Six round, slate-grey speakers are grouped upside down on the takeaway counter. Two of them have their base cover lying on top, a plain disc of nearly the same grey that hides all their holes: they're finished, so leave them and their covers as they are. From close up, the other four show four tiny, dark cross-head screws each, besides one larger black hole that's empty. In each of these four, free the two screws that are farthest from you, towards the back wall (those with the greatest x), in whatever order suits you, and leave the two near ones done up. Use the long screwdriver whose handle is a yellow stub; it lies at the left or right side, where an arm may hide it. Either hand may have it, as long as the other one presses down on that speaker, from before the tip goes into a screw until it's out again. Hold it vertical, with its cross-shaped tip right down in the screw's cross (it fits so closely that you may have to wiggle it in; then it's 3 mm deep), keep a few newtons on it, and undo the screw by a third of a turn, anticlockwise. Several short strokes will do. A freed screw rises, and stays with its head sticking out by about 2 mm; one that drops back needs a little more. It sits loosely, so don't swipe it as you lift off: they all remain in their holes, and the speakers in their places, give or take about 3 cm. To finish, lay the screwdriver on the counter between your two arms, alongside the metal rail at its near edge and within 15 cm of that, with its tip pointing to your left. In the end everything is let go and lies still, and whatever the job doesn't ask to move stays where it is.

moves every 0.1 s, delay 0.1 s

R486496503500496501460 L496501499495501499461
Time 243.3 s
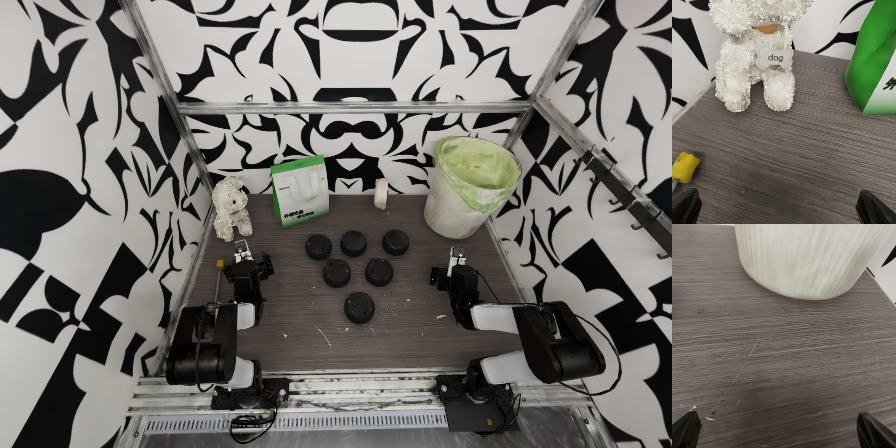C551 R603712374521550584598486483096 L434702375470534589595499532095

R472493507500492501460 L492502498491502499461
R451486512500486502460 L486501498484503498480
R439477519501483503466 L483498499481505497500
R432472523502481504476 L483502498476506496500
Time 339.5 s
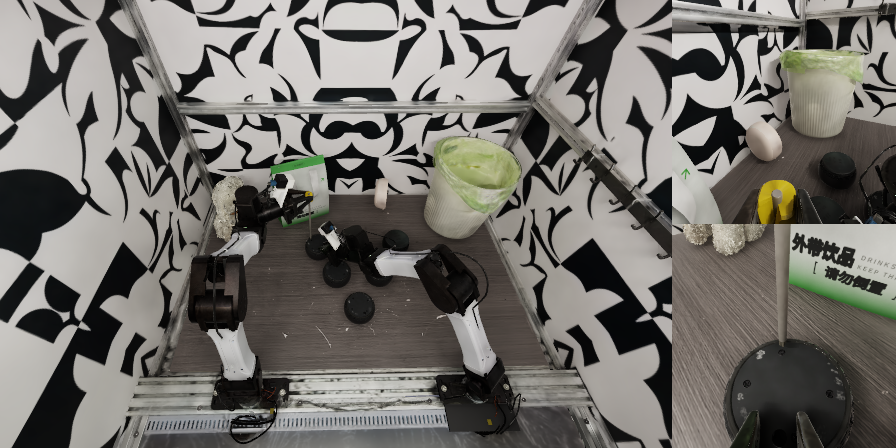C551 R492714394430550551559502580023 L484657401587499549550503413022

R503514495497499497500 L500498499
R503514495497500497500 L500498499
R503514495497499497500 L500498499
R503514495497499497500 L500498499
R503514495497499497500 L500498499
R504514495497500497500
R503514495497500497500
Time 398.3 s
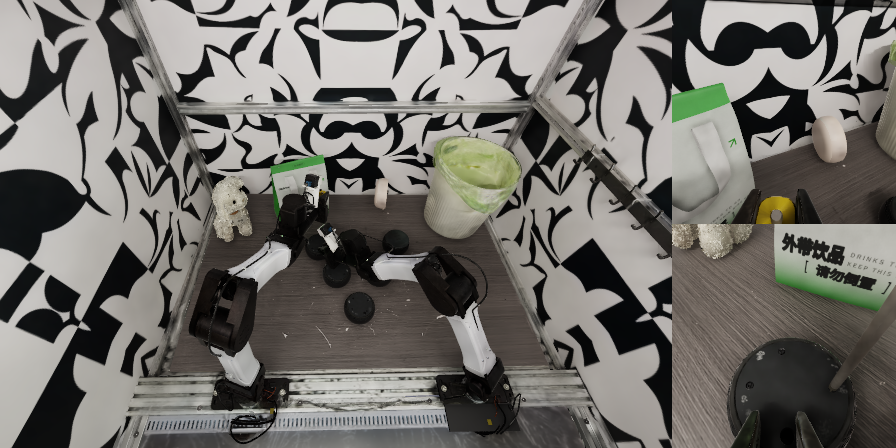C551 R491714394435550557566501575022 L496659407540512591592499460022

R504514496496500497500 L499501496
R504514496496499496500 L499501498
R504514496496499496500 L499502499
R504513496496500496500
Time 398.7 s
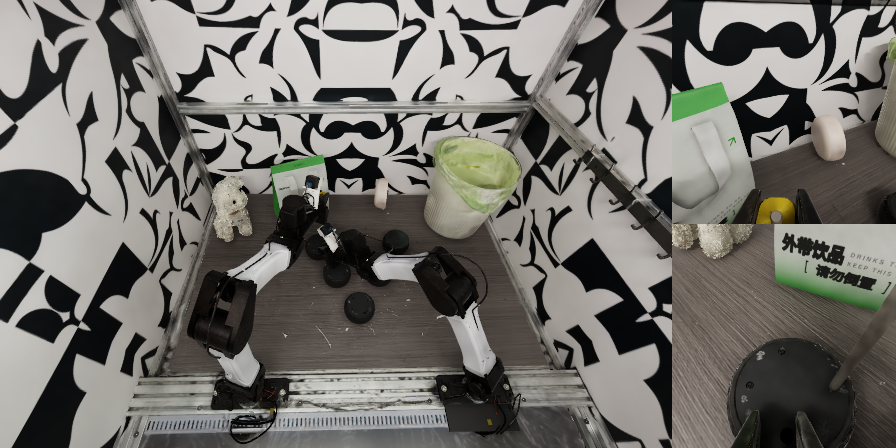C551 R491714394435550557566501575022 L496659406540512591592500460022

R504514496496500496500
R504514496496500497500
R503514496496500497500 L498508501498499500490
R504514496496500496500 L497515502497498500490
R504514496496499496500 L494520502496490501490
R504514496496499496500 L490526502495482501490
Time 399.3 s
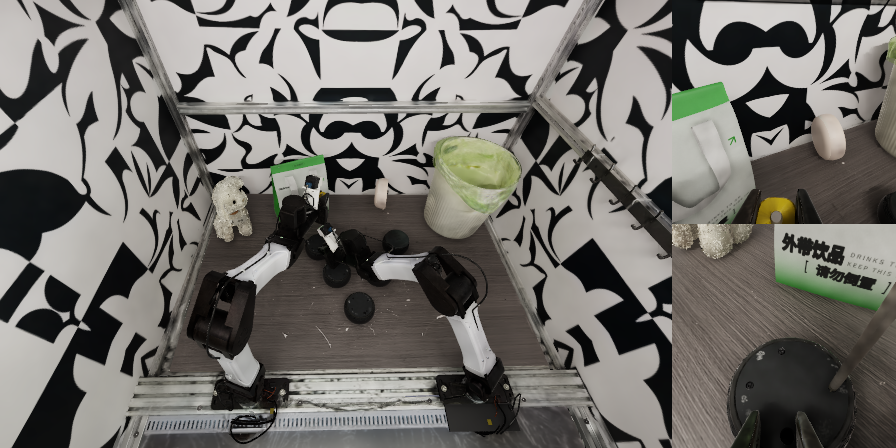C551 R491714394435550557566501575022 L495659406539512591592500461022

R504514496496500497500 L489526502495475502490
R504514496496500497500 L487526502495471502490
R504514496496500496500 L486525503494469502490
R504514496496500496500 L486525503494468501490
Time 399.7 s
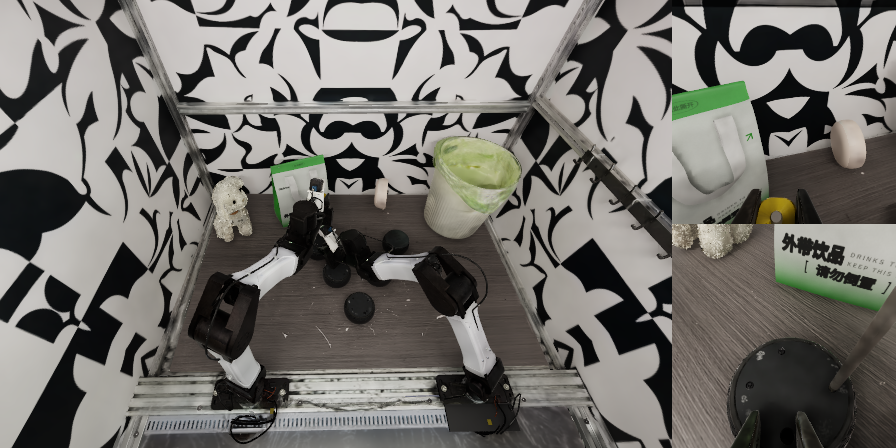C551 R491714394435550557566501575022 L495659404518511598598502482022

R504514496496500496500 L486524505495468501490
R504514496496499496500 L487523506495467501490
R504514496496499496500 L488522505495467501490
R504514496496500497500 L488522504495467501490
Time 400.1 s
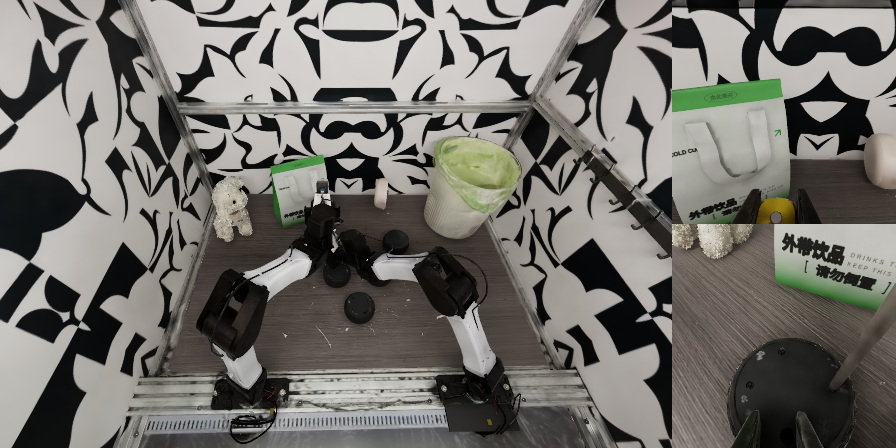C551 R491714394435550557566501575022 L495659404491510599600501509022

R504514496496500496500 L489521504496469501490
R504514496496500496500 L491520503497470501490
R504514496496500496500 L495519504497475501490
R504514496496500497500 L498517506498480500490
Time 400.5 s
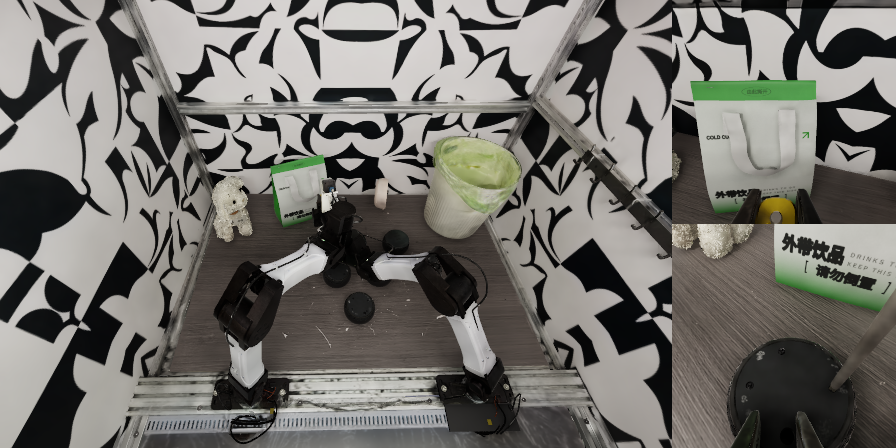C551 R491714394435550557566501575022 L494659405468511594595501532022

R504514496496499497500 L498511505500486498490
R504514496496499496500 L497504505502491496490
R504514496496500496500 L497488504505494495490
R504514496496500496500 L498471504507495494490
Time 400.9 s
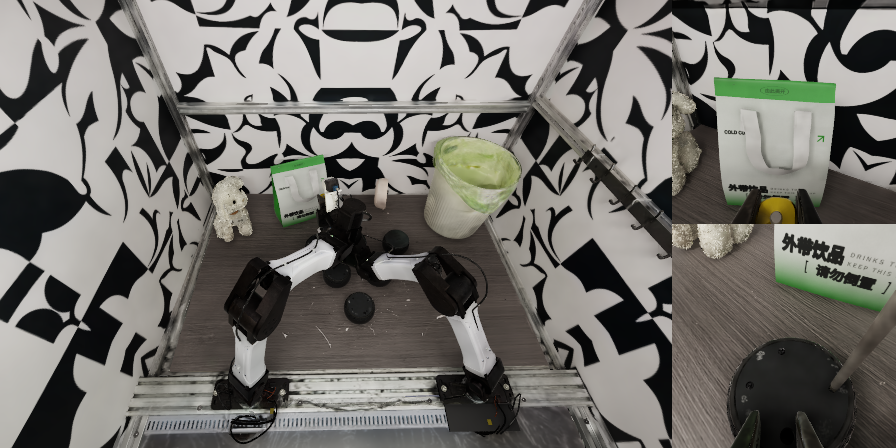C551 R491714394435550557566501575022 L494659405457511589590501544022

R504514496496500496500 L500469505506496494490
R504514496496500496500 L500472505505497495490
R504514496496500497500 L500484503503498496490
R504514496496499497500 L499491502502498497490
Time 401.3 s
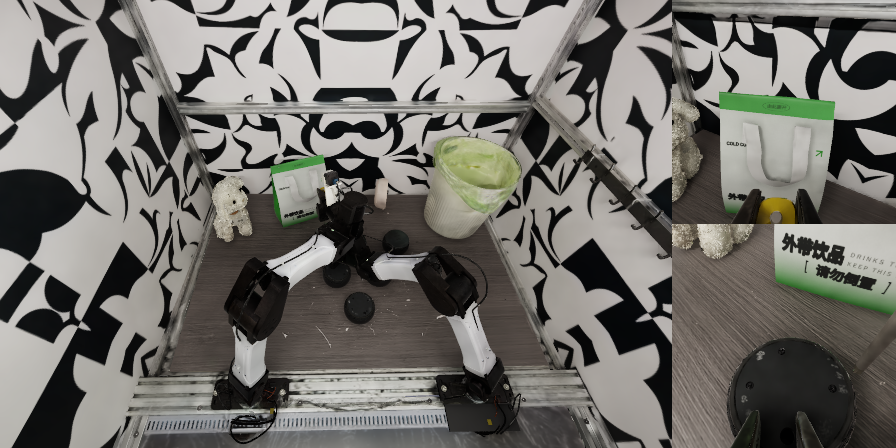C551 R491714394435550557566501575022 L494653405455509589589499545022

R504514496496499496500 L499492503503498497490
R504514496496500496500 L500490503504498496490
R504514496496500496500 L500489503505498495490
R504514496496500496500 L500489503505498495490
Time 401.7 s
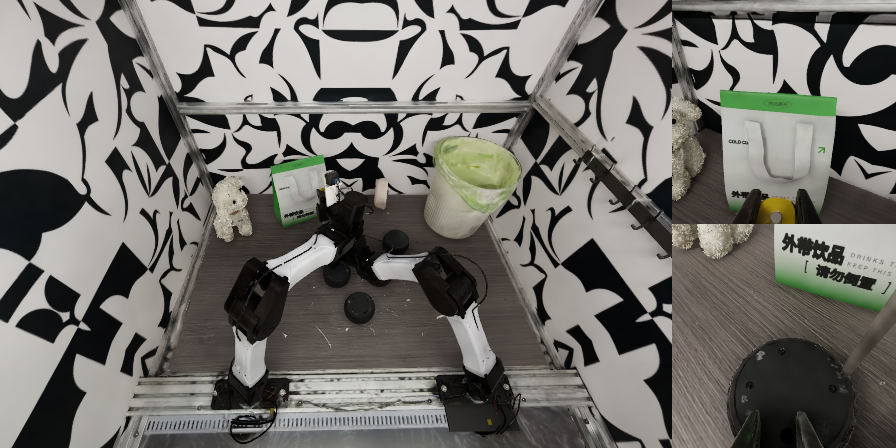C551 R491714394435550557566501575022 L493653405455510589589500545022

R504514496496500497500 L505488505505507496490
R504514496496500497500 L509489506504516497490
R504514496496499497500 L512493505503527499490
R504513496496499496500 L511494503503534501490
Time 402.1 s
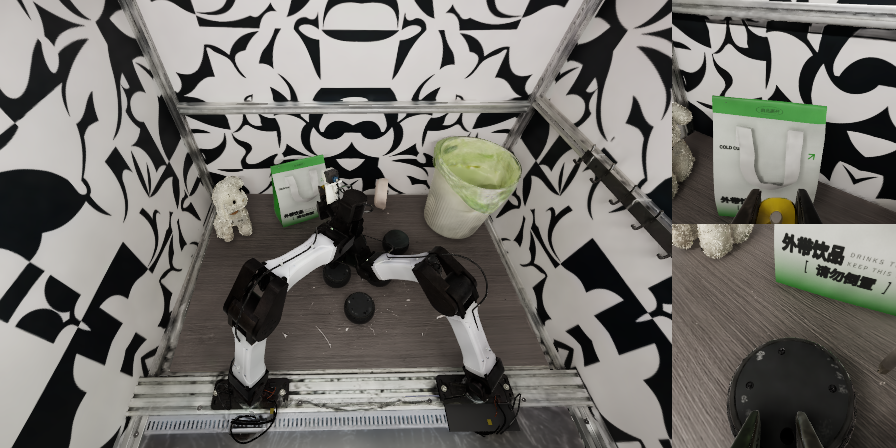C551 R491714394435550557566501575022 L496651406464509593593495536022

R504514496496500496500 L509495501503537502490
R504514496496500496500 L512494501503539502490
R504514496496500496500 L517496498503541503490
R504514496496500497500 L520498496503542503490
